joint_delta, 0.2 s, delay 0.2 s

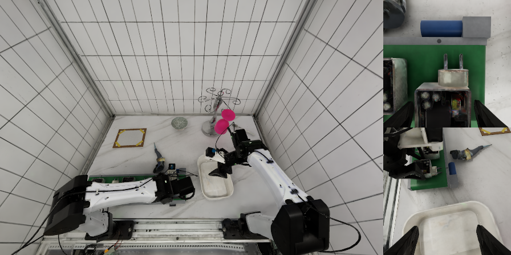R joints 8 77 60 -61 -44 -72, 234 -157 178, 5 71 -71, 100 -9 -2, 78. L joints -71 96 63 -51 -21 -72, 160 27 77, 37 2 -93, 2 -100 -1, 73. Camera -54 -65 800, 65 0 -76, 0 -100 0

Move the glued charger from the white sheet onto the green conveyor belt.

R500500500500500500501 L503477576399502504501
